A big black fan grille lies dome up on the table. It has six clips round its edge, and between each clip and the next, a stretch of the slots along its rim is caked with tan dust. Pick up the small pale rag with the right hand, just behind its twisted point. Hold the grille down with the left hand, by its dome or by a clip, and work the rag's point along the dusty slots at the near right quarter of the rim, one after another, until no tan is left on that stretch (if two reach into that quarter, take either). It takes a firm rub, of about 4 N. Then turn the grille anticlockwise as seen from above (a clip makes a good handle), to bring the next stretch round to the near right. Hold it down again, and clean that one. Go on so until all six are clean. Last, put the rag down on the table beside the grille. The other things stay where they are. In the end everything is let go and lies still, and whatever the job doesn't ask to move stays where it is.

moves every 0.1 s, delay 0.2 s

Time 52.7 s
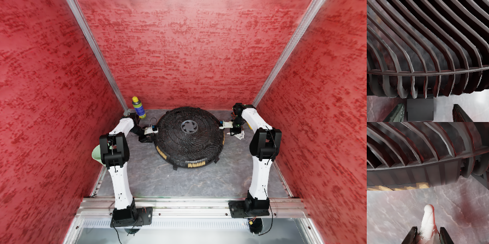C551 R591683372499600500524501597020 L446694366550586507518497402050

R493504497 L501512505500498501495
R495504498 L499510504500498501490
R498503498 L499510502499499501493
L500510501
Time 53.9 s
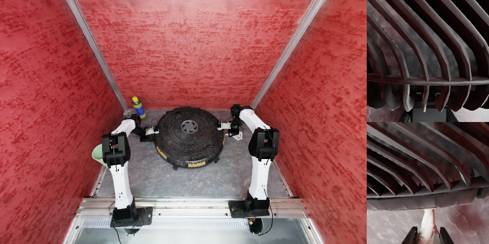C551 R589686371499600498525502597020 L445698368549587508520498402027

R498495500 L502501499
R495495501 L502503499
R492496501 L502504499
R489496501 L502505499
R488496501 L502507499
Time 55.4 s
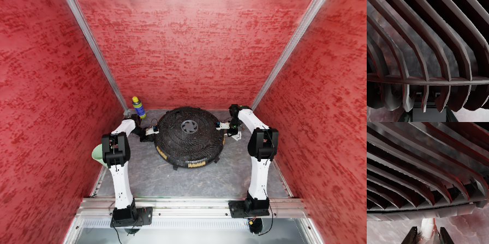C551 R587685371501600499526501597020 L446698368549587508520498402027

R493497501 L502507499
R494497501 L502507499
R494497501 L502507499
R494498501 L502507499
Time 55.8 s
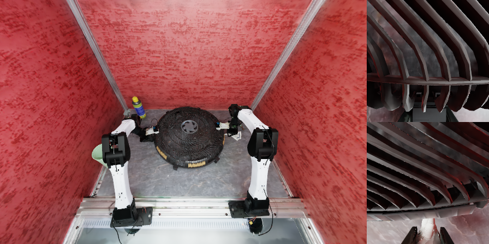C551 R587685371502600499526501597020 L446698368549587508520498402027

R494498501 L502507499
R494499501 L502507499
R494497500 L502507499
R493495498 L502507499
R493498494 L502507499
R492502489 L502507499
R502502478 L502507499
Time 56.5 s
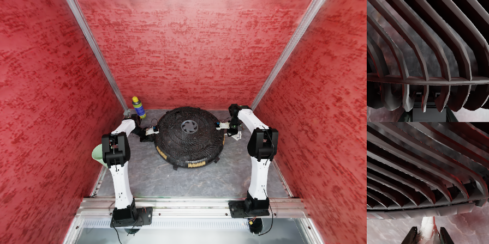C551 R587684371502600499526501597020 L446698368549587508520498402027

R513502469 L502507499
R501502472497499502490 L502507499
R491504483497499500490 L502507499
R494514489496500498490 L502507499
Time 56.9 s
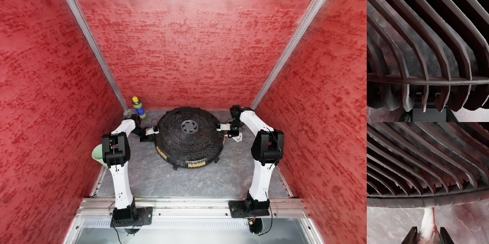C551 R585681365498600503525498597020 L446698368549587508520498402027

R499522488495501497490 L502507499
R508520476495501499490 L502507499
R516518464494500499490 L502507499
R505517466493500499490 L502507499
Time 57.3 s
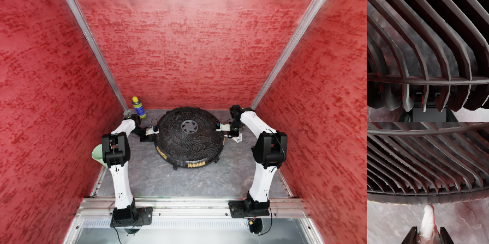C551 R584680364499600506525494597020 L445698368549587508520498402027

R494514479493500497490 L502507499
R496517490495501496490 L502507499
R499522489495501496490 L502507499
R506520476495501498490 L502507499
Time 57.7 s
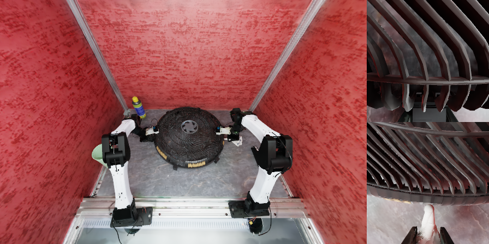C551 R582680358499600504524496597020 L445698368549587508520498402027

R513518463494500499490 L502507499
R502516466493500499490 L502507499
R492514481494501498490 L503507499
R496516492496501496490 L502507499
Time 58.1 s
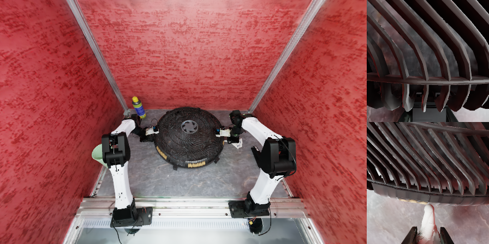C551 R580680351496600503524498597020 L445698368549587508520498402027

R498521492496502497490 L502507499
R497518486495501499490 L502507499
R495515481495501499490 L502507499
R496516479495500500490 L502507499
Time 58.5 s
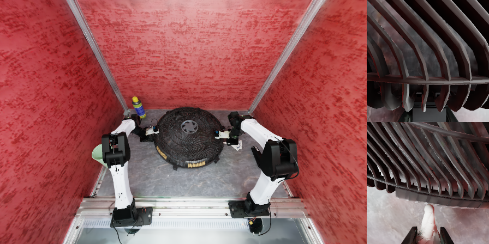C551 R579680350500600504525496597020 L445698368549587508520498402027

R500519479494500500490 L502507499
R517517479494501500490 L502507499
R532513477493501499490 L502507499
R534512481494501498490 L502507499
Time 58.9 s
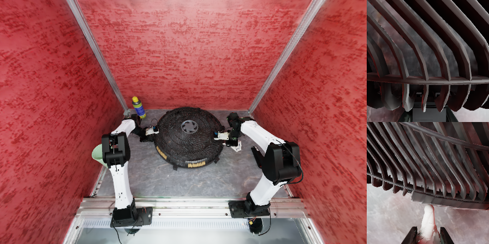C551 R577679346498600505524495597020 L445698368549587508520498402027

R544504492495502496490 L502507499
R548500499496502494490 L502507499
R549498502496502493490 L502507499
R543499502496501493490 L502507499
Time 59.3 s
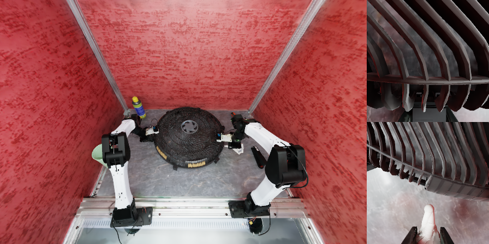C551 R582679344494600503523499597020 L445698368549587508520498402027

R537503502495501493490 L502507499
R534508502493501493490 L502507499
R533511503493501493490 L502507499
R533515502492502493490 L502507499
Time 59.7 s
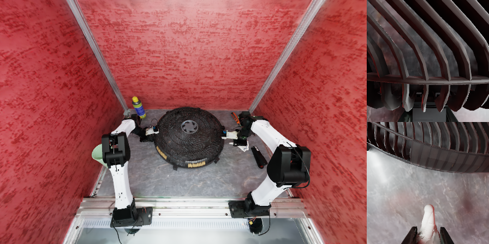C551 R587673347494600506523495597020 L445698368549587508520498402027

R531516499492502493490 L502507499
R531516499492503493490 L502507499
R530515500492503493490 L502507499
R531516500492503493490 L502507499
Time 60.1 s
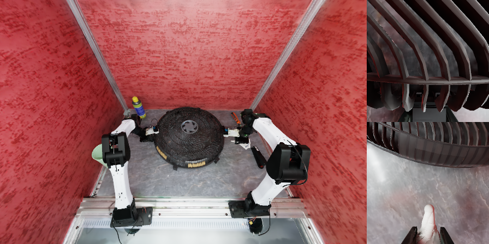C551 R590672349494600506522495597020 L445698368549587508520498402027

R530517499492503493490 L502507499
R528518496492503493490 L502507499
R527518494492503493490 L502507499
R526518494492503493490 L502507499
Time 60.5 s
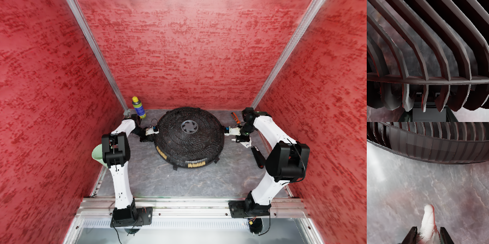C551 R591671351494600506522495597020 L445698368549587508520498402027

R526518494493503493490 L502507499
R526518495493503493490 L502507499
R526519495493503493490 L502507499
R523517495493503493490 L502507499
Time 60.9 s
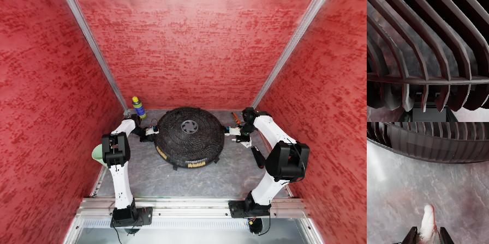C551 R592672351494600505522496597020 L445698368549587508520498402027

R516511495495501494490 L502507499
R509505496498500496490 L502507499
R504501497 L502507499
R502501497 L502507499
